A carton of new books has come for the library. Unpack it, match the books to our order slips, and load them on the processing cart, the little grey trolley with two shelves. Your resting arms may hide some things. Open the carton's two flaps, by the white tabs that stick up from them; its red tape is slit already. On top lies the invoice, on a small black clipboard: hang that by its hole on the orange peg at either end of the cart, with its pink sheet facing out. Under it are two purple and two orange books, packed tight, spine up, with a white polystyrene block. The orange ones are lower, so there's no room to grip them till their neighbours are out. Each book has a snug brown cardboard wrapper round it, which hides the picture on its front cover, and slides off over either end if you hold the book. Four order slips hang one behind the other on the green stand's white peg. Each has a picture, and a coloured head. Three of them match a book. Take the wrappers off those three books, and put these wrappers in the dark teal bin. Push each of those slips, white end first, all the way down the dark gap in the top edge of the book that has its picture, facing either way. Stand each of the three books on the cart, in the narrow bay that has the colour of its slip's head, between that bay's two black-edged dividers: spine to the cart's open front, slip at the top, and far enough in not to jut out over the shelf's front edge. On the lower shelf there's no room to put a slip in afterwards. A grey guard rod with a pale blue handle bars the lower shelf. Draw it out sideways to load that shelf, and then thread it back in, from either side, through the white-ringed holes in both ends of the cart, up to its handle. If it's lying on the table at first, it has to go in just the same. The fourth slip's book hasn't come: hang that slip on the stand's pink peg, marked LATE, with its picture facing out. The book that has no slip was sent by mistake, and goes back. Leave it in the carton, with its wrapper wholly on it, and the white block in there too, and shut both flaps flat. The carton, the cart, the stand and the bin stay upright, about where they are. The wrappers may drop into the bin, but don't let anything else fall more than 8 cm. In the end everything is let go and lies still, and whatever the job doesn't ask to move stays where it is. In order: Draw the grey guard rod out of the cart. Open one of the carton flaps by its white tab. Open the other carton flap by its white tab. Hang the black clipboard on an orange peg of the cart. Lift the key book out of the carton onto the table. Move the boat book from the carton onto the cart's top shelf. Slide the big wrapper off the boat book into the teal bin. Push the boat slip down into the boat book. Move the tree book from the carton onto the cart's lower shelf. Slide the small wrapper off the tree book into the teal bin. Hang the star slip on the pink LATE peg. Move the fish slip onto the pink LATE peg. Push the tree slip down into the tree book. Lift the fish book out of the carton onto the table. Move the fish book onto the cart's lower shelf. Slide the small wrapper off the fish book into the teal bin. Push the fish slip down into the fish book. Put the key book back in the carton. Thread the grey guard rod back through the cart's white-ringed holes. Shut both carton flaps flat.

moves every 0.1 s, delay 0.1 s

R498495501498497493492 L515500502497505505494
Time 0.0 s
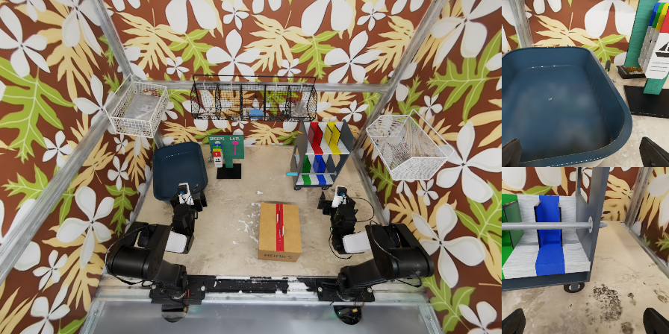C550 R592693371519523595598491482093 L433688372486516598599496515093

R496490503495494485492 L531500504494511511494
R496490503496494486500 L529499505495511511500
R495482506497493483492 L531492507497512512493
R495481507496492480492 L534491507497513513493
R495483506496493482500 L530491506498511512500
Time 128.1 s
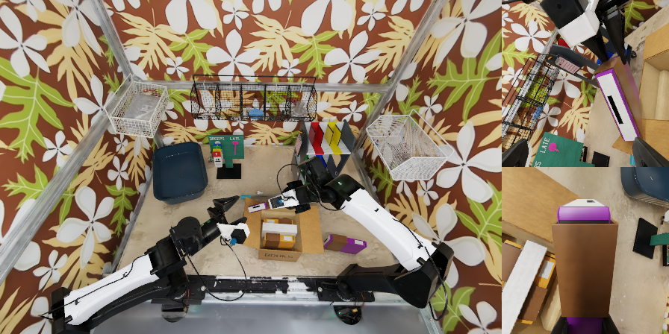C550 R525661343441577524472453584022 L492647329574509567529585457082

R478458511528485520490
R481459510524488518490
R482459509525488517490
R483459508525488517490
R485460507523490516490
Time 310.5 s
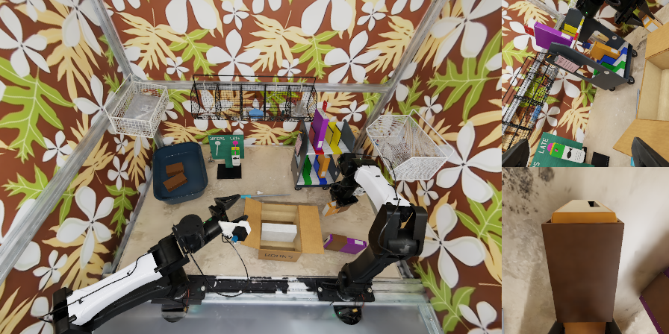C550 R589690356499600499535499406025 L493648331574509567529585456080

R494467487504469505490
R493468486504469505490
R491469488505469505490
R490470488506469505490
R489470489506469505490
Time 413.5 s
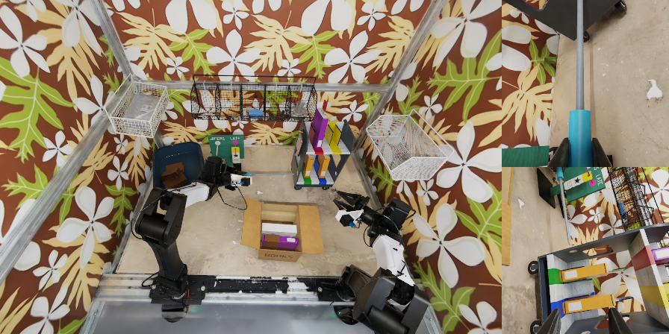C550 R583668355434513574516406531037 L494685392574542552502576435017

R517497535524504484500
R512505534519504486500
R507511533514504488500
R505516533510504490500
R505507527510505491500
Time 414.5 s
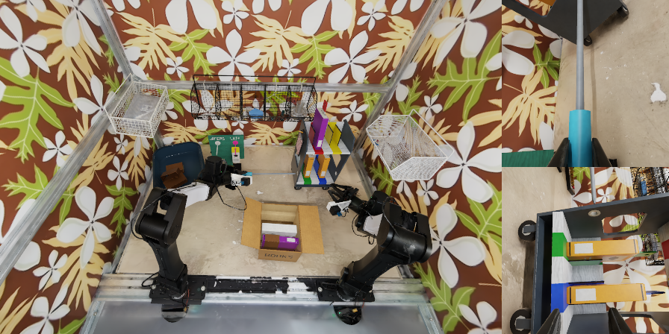C550 R587687376437514577504402521037 L494685392575541552502577436016

R500507518504503495500
R499508517504502496500
R499507515503502497500
R500504513504502497500
R500501512504502497500
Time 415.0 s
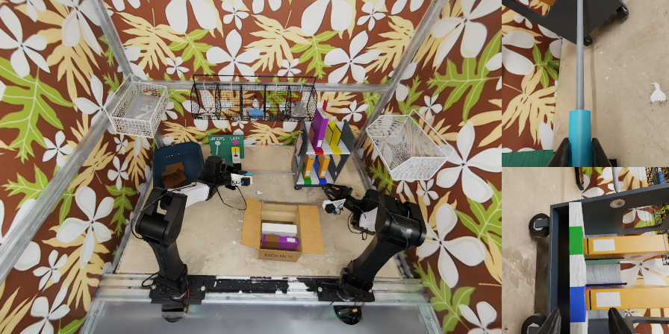C550 R586694381438517577504403524037 L494685392575541552502577436016

R500500511504502497500
R500500510504502497500
R500501510503502497500
R500501510503502498500
R500499509504501498500
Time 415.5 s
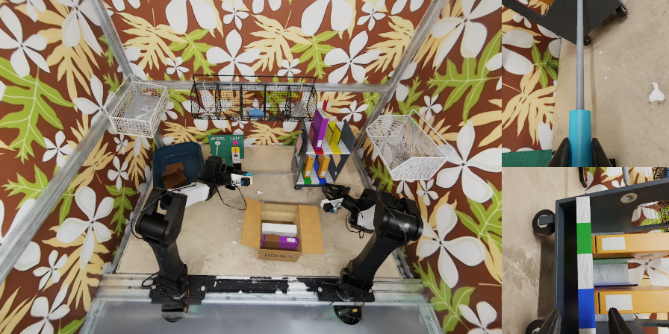C550 R585697383438518577503403525037 L494685392575541551502577436016

R500497507504501498500
R501495505504501498500
R501493505504501498500
R501493505504501498500
R500493505504501498500
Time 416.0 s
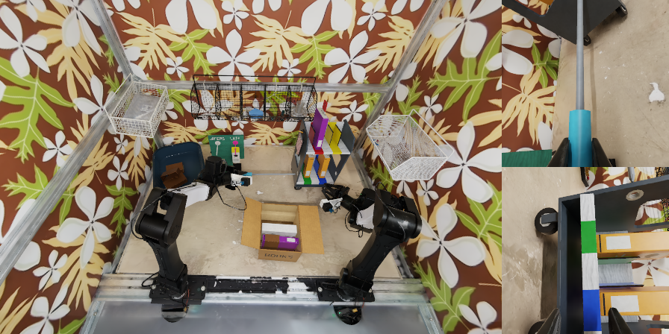C550 R585698384438518577503403526037 L494685392575541551502577436016

R500494504504501498500
R500496502503501498500
R501497501
hold
hold
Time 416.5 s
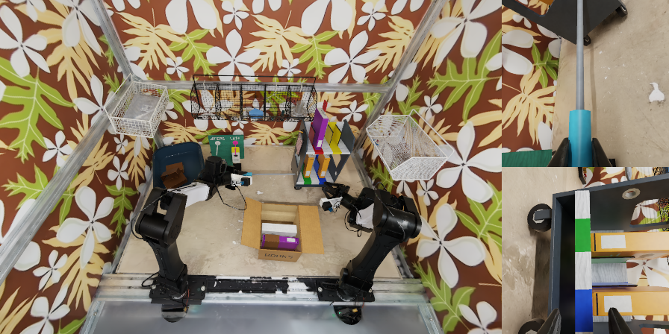C550 R585697385439517578502403522037 L494685392575541551502577436016

hold
R497500502501499500500
R494500505501498500500
R491501508501497500500
R491503510500497500500
R492506509499497500500
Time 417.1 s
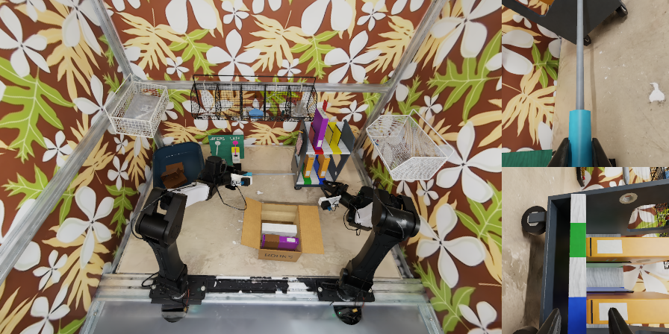C550 R583696387438516577500402520037 L494685392575541551502577436016

R494506507
R495507506498498501500
R495507505498498501500
R494508506498498501500
R494507505498498501500
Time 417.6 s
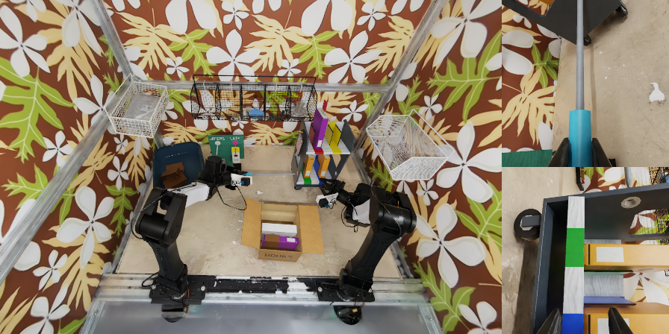C550 R581696390436515575499402519037 L494685392575541551502577436016

R496506504
R499505502
R500505501
R500506500
R500506500
R500506500
R500506500
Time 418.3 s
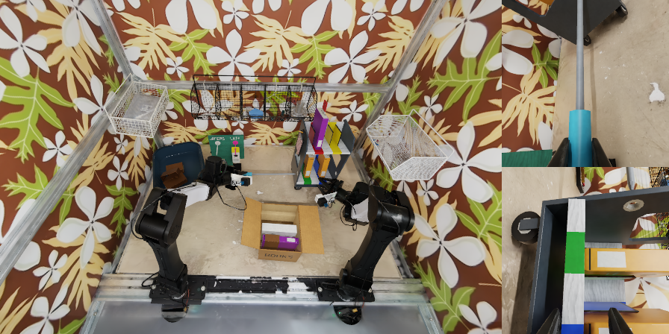C550 R580696391435515574499402519037 L494685392575541551502577436016

R500504500
R500503500
hold
hold
R500501499500499500462
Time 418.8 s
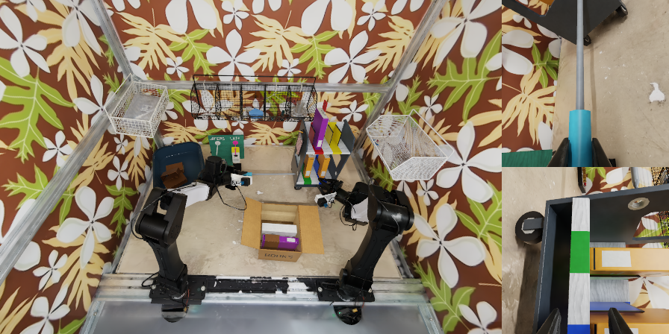C550 R580697391435515574499402520037 L494685392575541551502577436016

R500500499500499500462
R500498500501499500483
R500496500501499500485
R500496500501499500485
R500496500501499500485
R500496500
R500496500
R499497500
